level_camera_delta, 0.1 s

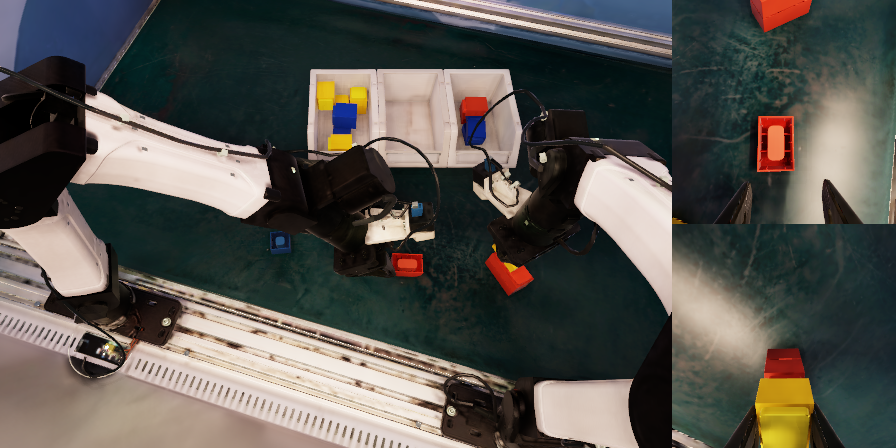R 260 624 264, 2 100 5, 88 -4 47, 31. L 73 638 257, 60 80 -7, -3 -6 -100, 48. Camera 699, -1 90 44, 100 1 0

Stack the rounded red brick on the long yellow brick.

R500500500500500500469 L512493508507499494499
